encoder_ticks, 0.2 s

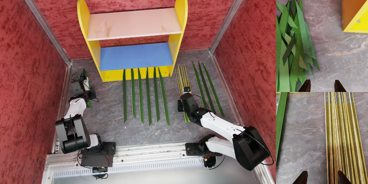R joints 31 66 25 -7 19 21, 280 -208 65, 71 2 -71, 4 -100 2, 38. L joints 18 77 39 -12 9 5, 337 385 84, 64 4 -76, 13 -99 6, 31. Camera -150 47 968, 48 3 -88, 1 -100 -2
2401,2804,2329,1973,2270,2284,38,2254,2924,2496,1906,2154,2105,31

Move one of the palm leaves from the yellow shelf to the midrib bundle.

2482,2795,2381,1822,2291,2379,38,2297,2955,2584,1725,2159,2174,30
